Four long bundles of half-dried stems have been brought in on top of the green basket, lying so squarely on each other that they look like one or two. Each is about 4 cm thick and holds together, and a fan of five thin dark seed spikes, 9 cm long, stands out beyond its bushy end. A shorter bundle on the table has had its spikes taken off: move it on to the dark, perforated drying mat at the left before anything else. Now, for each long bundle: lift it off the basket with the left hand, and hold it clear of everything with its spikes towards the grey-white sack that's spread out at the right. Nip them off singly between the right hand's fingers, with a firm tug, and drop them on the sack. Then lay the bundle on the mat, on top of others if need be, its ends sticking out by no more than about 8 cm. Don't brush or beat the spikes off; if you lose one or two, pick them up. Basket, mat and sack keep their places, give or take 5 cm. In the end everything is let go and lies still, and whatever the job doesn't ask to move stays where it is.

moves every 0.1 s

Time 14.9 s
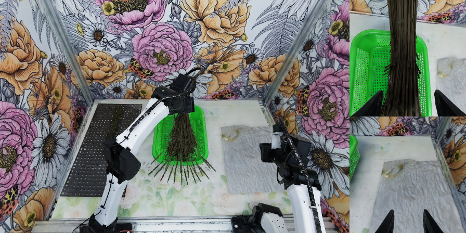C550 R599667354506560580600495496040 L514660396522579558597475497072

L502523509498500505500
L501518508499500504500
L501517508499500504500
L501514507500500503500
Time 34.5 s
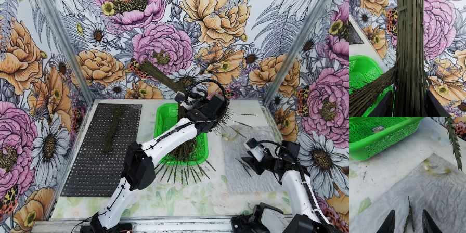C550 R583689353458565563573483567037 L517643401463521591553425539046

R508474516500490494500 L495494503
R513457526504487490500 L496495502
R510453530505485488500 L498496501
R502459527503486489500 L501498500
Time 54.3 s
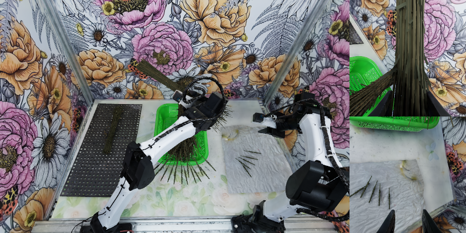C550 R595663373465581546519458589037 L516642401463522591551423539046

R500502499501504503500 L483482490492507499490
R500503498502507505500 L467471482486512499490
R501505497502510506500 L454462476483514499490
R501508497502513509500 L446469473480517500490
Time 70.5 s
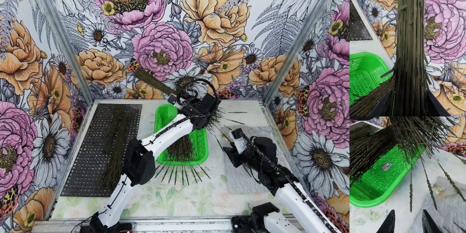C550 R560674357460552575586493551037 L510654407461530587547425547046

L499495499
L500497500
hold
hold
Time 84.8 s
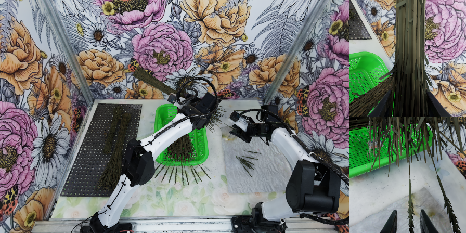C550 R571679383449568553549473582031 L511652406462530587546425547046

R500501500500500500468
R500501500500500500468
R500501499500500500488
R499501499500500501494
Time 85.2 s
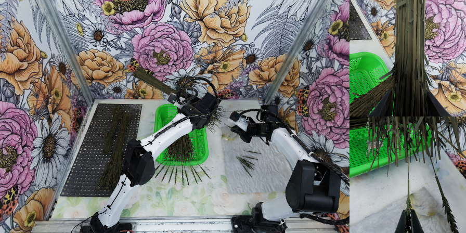C550 R571679383449568553549472582006 L511652406462531587547425547046

R499501499500500501494
R499501499499500501494
R513506488
R527512476
R541518463
R551521455 L494497502
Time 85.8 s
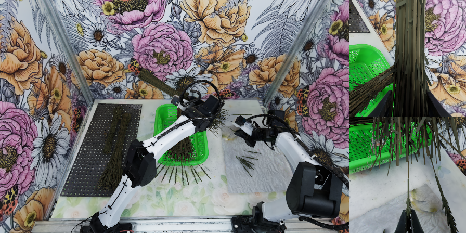C550 R576681378445564554549472583006 L517655404468533589548425545046

R548521458498501497494 L483492505502495502490
R544524461496502495494 L471489509503491504490
R534524469493503494532 L459487513503488506490
R524520476492502494532 L457486514503488505490
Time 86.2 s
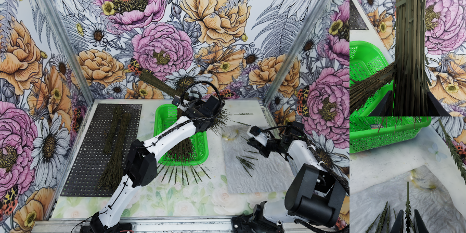C550 R590685370449564557552471580015 L517655405467533589546424545046

R504503492496495495523 L476489504501494504490
R501493503497493495500 L497492494500499503490
R504479521499489492500 L507493490500503502490
R506467535501485489500 L506493493
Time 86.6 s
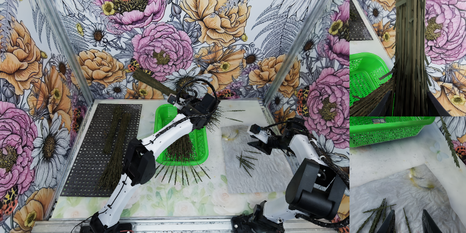C550 R592683374449568552544468584037 L510655407460530587547426548046

R503464538500484487500 L502493497
R499468533498484487500 L498490501
R485481520496488491500 L498493502501500497490
R474492511494491494500 L499495502
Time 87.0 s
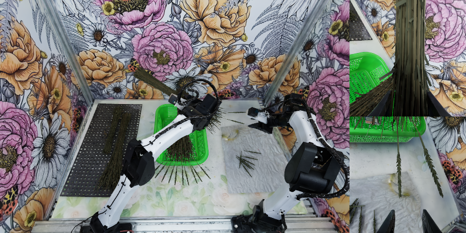C550 R591672388450571549528459587037 L511653406461530587548426547046

R468501502493496497495 L499498503
R468502502494499498495 L499500503
R476500503496502499495 L499503502
R481499506498503499500 L500505501
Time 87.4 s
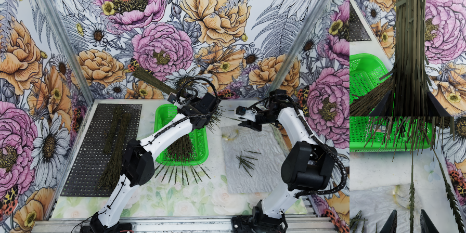C550 R579673390449575543521463590032 L510651406461529587547425546046

R487499505499503499500 L502505501
R491499504499503499500 L503504500
R496500502499503499500 L502504500
R500500500498503499500 L502505501
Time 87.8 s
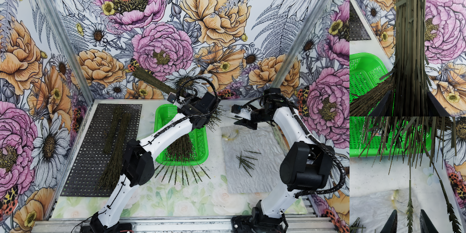C550 R575672392450575543522463590031 L510651406462530587546424546046

R502500499 L502506501
R502500498 L502506501
R501500498 L502505500
R501500498 L501505501
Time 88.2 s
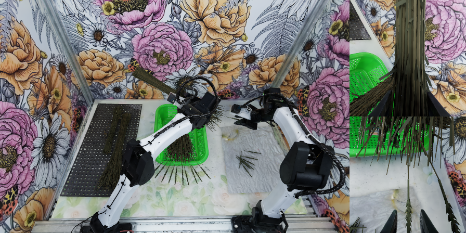C550 R575672392451575544523463590031 L510651406462530587546424546046

R501500498 L501505501
R501500498 L501505501
R500499498 L501505501
R500499498 L501505501
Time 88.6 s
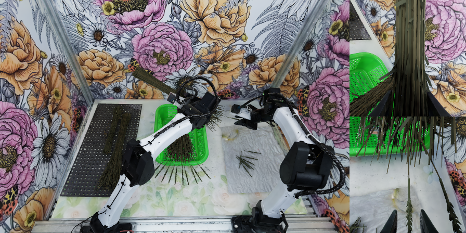C550 R575673391451576543523464590031 L510651406462530587546424546046

R500499498 L501504501
L501504501
R500498500 L501503500
R500498500
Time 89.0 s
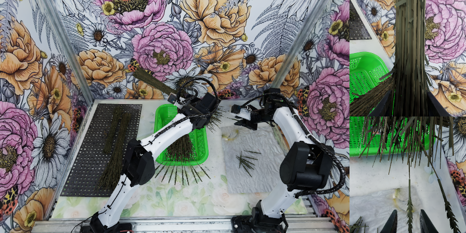C550 R575673391451576543523464590031 L511652406462530587547425547046

R500498500
R500498501
R500498501
R500498501
R500498501
R500498501
R500498501
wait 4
R500500500501500501468
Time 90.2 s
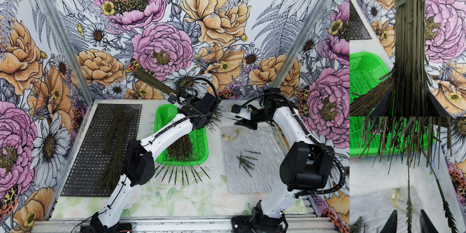C550 R575673391451576543523464590021 L511652406462531587547425547046

R500500500501499501468
R500500500501499500489
R500500500500499500494
R500500500500499501494
R500500500500500501494
R515503489
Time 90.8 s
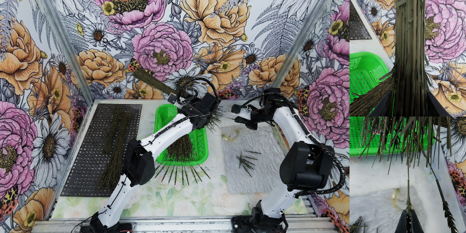C550 R575673391451576543523464590006 L511652406462531587547425547046

R530507478
R545512466
R556516459 L494499501
R554519462498501496494 L484498505501495503490
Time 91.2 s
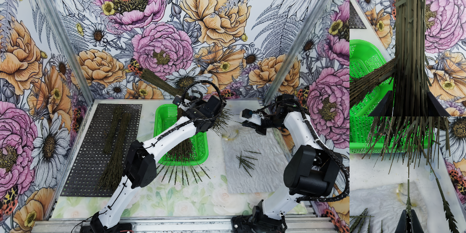C550 R584672384444570544524462589006 L520653403471532590547423543046

R551522466497501494494 L473498509501492505490
R542523475495502492532 L462496513501489507490
R523518481495500495532 L466494511501490505490
R501508495495495496523 L490494500501496502490
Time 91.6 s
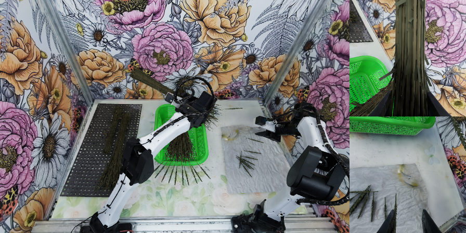C550 R598674379451573548525460588037 L507654409459530586545425548046

R496501505495494496500 L511495491
R496488523496491492500 L519496490501505498490
R497480537497488490500 L513496495501504497490
R495479541496487489500 L503496501501501497490
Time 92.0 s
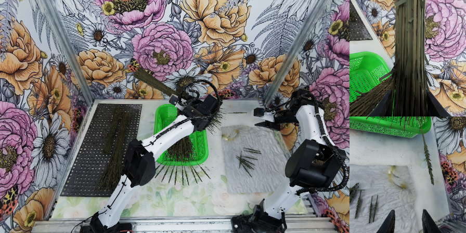C550 R596666390452575546512454588037 L512654405461530587549426547046

R494484537493487489500 L497496504
R481498522491490492500 L496496505
R471509510490493494500 L497498504
R464519496488497497496 L500499502
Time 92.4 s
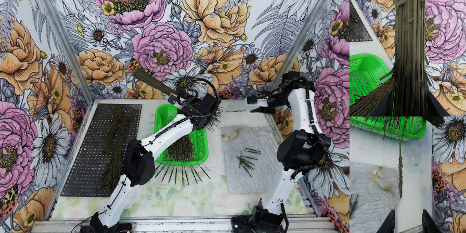C550 R591660401454578542498452588037 L510653406460529587547426547046

R466518496490500498500 L502499501
R474518499492503498495 L503499500
R480517499494504498500 L503501499
R486511500497504498500 L502501499
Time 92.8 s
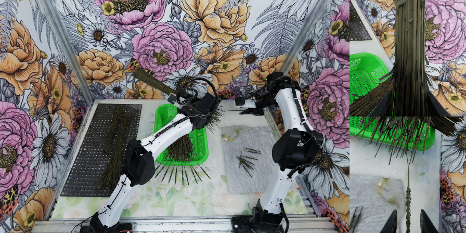C550 R579665400453581534495459591032 L510652406461530587547425547046

R489506500499504498500 L502501499
R495501500500503498500
R499500499499503498500
R501501499499503498500
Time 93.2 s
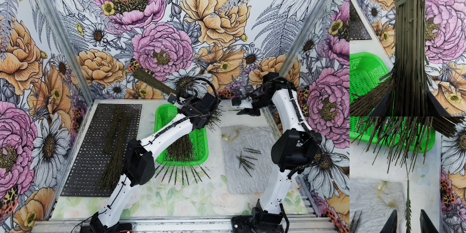C550 R577666401453581535496459591032 L510652406461530587546425547046

R502501498499503498500
R502501498
R501502498
R501502497
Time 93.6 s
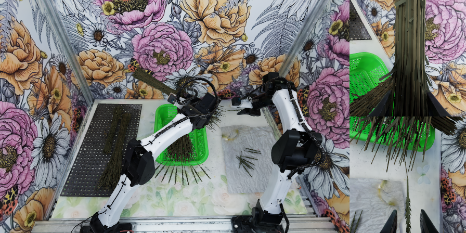C550 R577666401455582535497459591031 L510652406461530587546425547046

R500501498
hold
hold
hold
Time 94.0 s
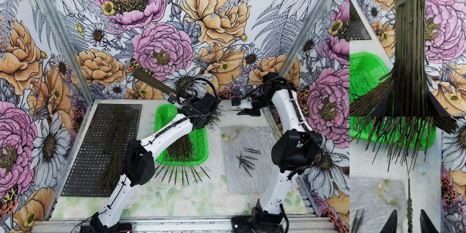C550 R577666400456582535498460591031 L510652406461530587546425547046

R500500500500499501468
R500500500500499501468
R499500500500499501488
R499500499500499501494
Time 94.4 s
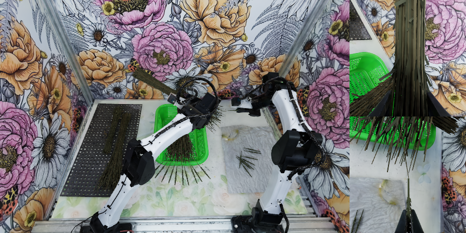C550 R577666400456582535498460591006 L510652406461530587546425547046

R499500499500499501494
R499500499500499501494
R517501489
R535503479
R552505468
R566506463 L495499502
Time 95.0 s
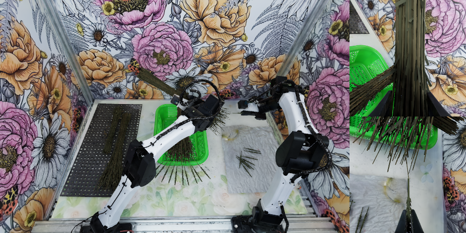C550 R583666395450579535498459591006 L517653404468532589547424544046

R565526468499504495494 L485499506501495502490
R562547473499508493494 L473498510500492505490
R554559483498510490494 L462497514501489506490
R544558493499510489494 L460492516503487503490
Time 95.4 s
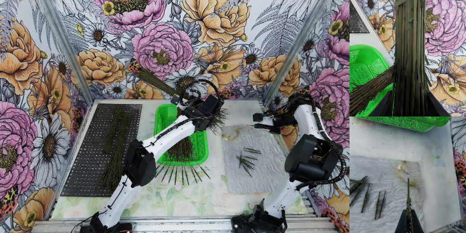C550 R599678384453581536507463593006 L511654407463532587547425547046

R520533505503504492532 L483495504502494502490
R508514508504501494532 L510498492
R502495508504501495523 L523502488499506500490
R495487504503501497500 L517503492499505500490
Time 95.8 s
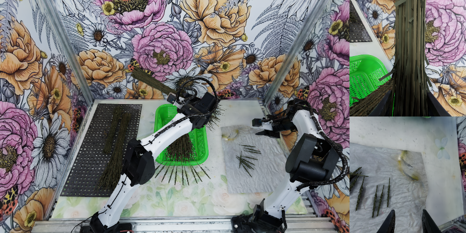C550 R602683385457581539506460591037 L510652406460529587546424546046

R483472500 L504503499
R474460498 L496503504
R472455498 L495503505
R473456496498503499500 L496502504
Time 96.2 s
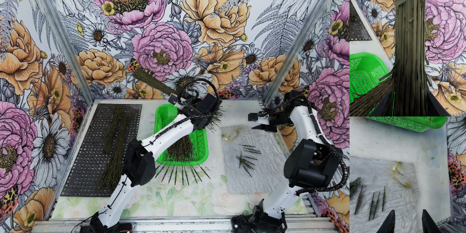C550 R594673386457580541504456590037 L511652406460529587547425546046

R485474495496504499500 L500501502
R495490495494504500500 L502501500
R502501496494504500500 L503499499
R503502498495503499500 L502498499
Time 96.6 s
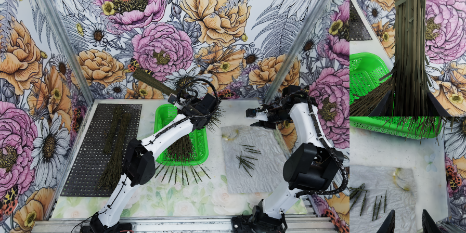C550 R590666385457581541505457590037 L510653407460530587547425547046

R504502500497503499500 L502497499
R504502501497503499500 L501497499
R503502501498502499500 L501497499
R502502501 L500497499
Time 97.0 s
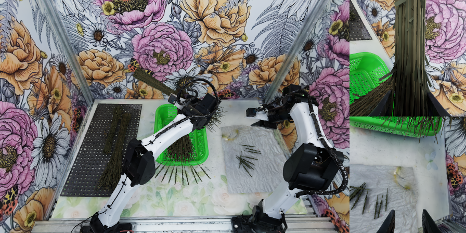C550 R590666385459582540506458591037 L510653407461530587547425547046

R501503501 L500497499
R500504501 L500497499
R500503501 L500497499
L499497499
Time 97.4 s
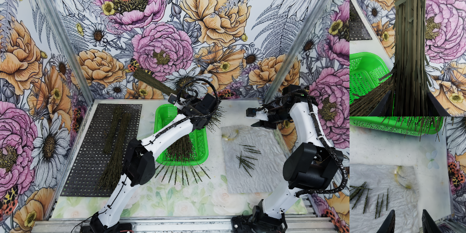C550 R591667385459582540507460591037 L510653407461530587547425547046

L499497499
L499497500
L499498500
L500498500
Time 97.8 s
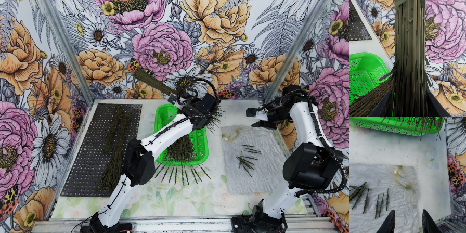C550 R591667385459582540507460591037 L510653407461530587547425547046

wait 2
R499500498500502501500 L490493494496503499490
R498499497501505501500 L480487489491506499490
R496499493501510502500 L467479480485510499490
R494497489502513503500 L455473476481513498490
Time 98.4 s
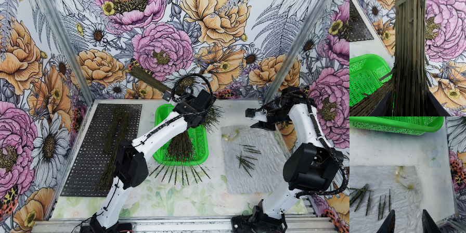C550 R590669384460582540512462592037 L505646402467537587548427549046

R493492487504517503500 L449481475477515500490
R494489489505520503500 L450492474474517502490
R495491490505522503500 L454510475473520504490
R496493492505523504500 L458524476471523506490
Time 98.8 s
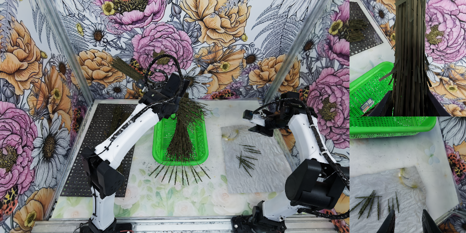C550 R587667378465580548529461587037 L485635394480552583552434555046

R498494492504524504500 L458537477472525508490
R498493493505524504500 L458538480474526507490
R498492493505524504500 L459546482477528508490
R498493493505524504500 L460550486480529508490
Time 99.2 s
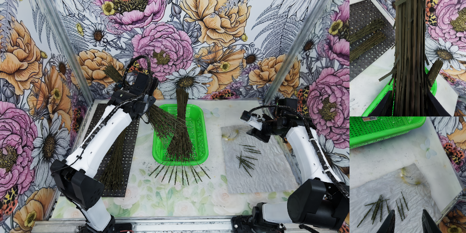C550 R585667373472579555548462579037 L466644387490570571567452557046

R499493493505525504500 L462556489483531508490
R500493493505525504500 L465557493486532507490
R501493493506526504500 L466556496488533506490
R501492493506526504500 L467554497490534505490
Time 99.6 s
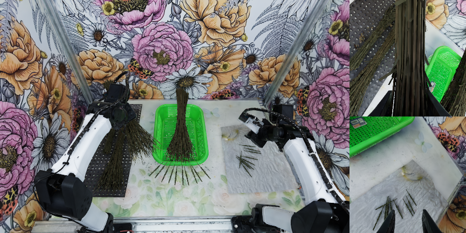C550 R583666369482578560564463567037 L448662381499582557582468547046

R501492493506526504500 L470553496493534505490
R502492494506527504500 L472553493495534505490
R503493493506527504500 L478550491497533505490
R503493493507527504500 L481546491499531504490
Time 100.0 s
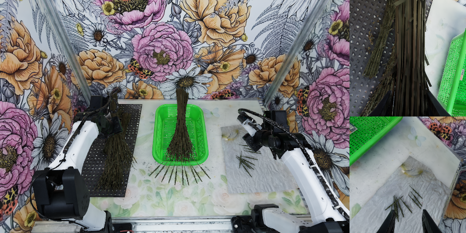C550 R580665364492576564578464552037 L435679376507587548594477527046

R504493493507528504500 L487544494500527503490
R504493492507528504500 L490545495501524502490
R505493491506528504500 L497544500502518501490
R506495489506528504500 L500545502501513499490
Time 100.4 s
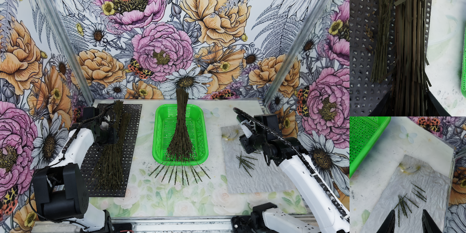C550 R578664361503574567588466534037 L431691372512588546598482509046

R507496488505528504500 L504542506501508498490
R507496488505527504500 L504541507501505497490
R509496490505524503500 L503538506500503497490
R509494492506522503500 L503535505499502496490
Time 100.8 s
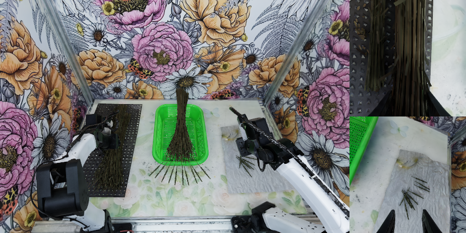C550 R577664356513575565594469516037 L431700372513587547598483504046

R509492495506518502500 L503528505499501496490
R508491498506515502500 L503525504498501496490
R508490501506511501500 L503521502498501496516
R507490503506508500500 L503519501497501496516
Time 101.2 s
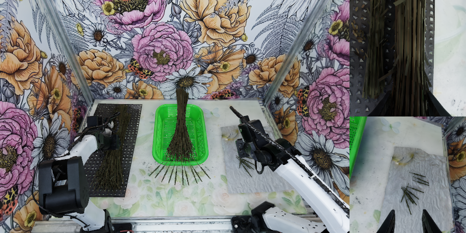C550 R578665354519575564595470506037 L431702374513586549599483503053

R505490504506506500500 L504519499496501496515
R504490504506504500500 L504519497495501496500
R504490505505504500500 L504520496495501496500
R503490504505503500500 L504520496495501496500
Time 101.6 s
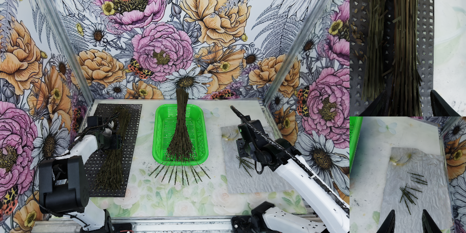C550 R579664354522573564595470502037 L431703374514586549598482503061

R502492504504502500500 L503518496495501496500
R501496503 L502511497497501497500
R499497502 L502504499
R498498502
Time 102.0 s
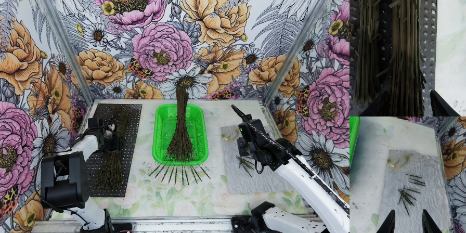C550 R579663355523572565595469500037 L431707374517587546598480503061

R498498501
hold
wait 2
L497486499
L494473499
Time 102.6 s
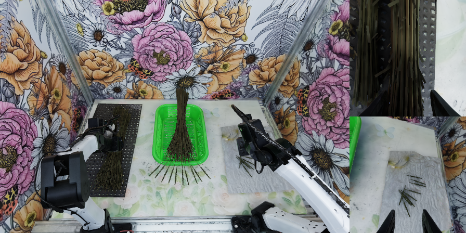C550 R579662355523571566595470500037 L431706373517588545598479503061

L499451502
L505432506
L524428509503500501500
L541435507501499501500
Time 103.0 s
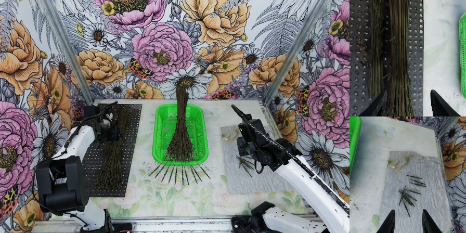C550 R579662355523571566595470500037 L432691378517586548598480501061

L553449504499498501505
L552455504498495502505
L550461506498493502505
L550466509499492502500
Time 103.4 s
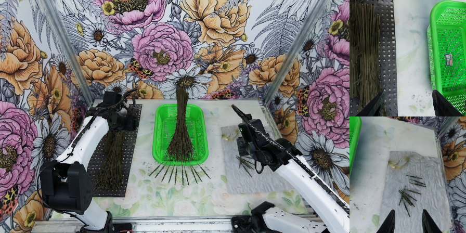C550 R579662355523571566595470499037 L455673382520584550598480495067

L553477510498491503500
L554484510498491503500
L555487511499491503500
L555487511500491503500
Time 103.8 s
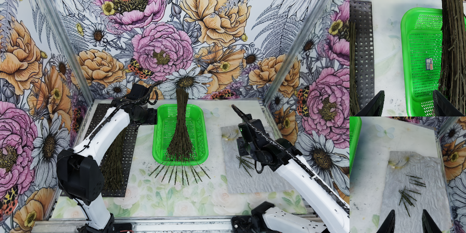C550 R579662355523571566595470499037 L477668385519585549598481494068

L555489511501490503506
L556490511502491504506
L554493511502491504505
L551494510502491504500
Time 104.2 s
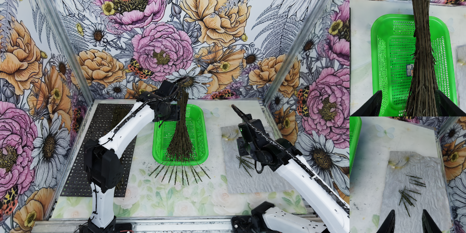C550 R579662355523571566595470499037 L500666390517584551598483495074

L537496508501491504500
L524497505501491504500
L506498501500492504500
L495497500500493503500
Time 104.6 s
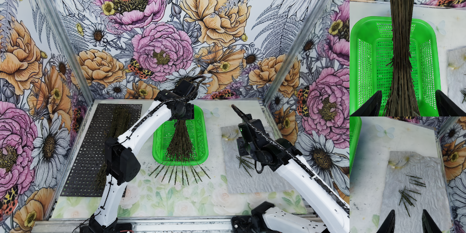C550 R579662355523571566595470499037 L512666391515584552599484497075

L490496499500494503500
L491495501501495502500
L492494502502495502500
L493494502502495502500
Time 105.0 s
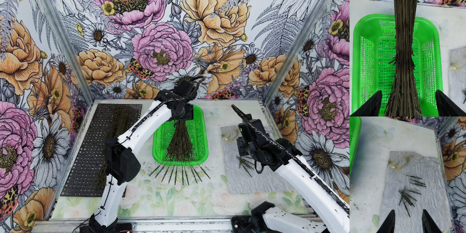C550 R579662355523571566595470499037 L511666391513585551599485499075

L494495502502496502500
L496497501501497501500
L498501500
L500502500
